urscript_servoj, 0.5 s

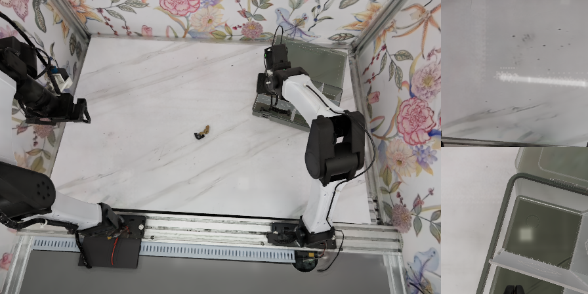R joints 15 124 94 -31 7 14, 514 -187 62, 49 1 -87, -2 -100 -2, 2. L joints 19 98 96 -89 0 14, 280 403 198, -1 0 -100, 10 -100 0, 95. Camera 30 -35 792, 31 1 -95, 5 -100 0
servoj([0.2689, 2.1597, 1.6415, -0.5371, 0.1234, 0.2473]) # right
rq_move(249) # right
servoj([0.3394, 1.7073, 1.6838, -1.5604, -0.0011, 0.2411]) # left
rq_move(0) # left

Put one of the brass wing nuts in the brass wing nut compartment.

servoj([0.2738, 2.2034, 1.6483, -0.4979, 0.1234, 0.2481]) # right
rq_move(255) # right
